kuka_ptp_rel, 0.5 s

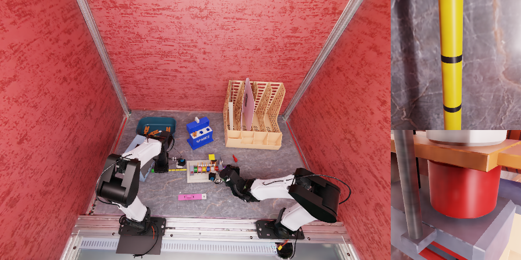R joints 56 91 29 15 41 -54, 277 -101 53, 83 4 -55, 55 4 83, 18. L joints -13 92 58 -57 -1 71, 252 245 59, -2 2 -100, -100 -9 2, 7. Camera -135 86 872, 63 0 -77, 2 -100 2

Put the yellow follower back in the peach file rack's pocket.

R: PTP_REL {A1 -0.56, A2 -0.24, A3 3.06, A4 -7.07, A5 -1.09, A6 1.32}
R: GRIP(15.3)
L: GRIP(0.0)
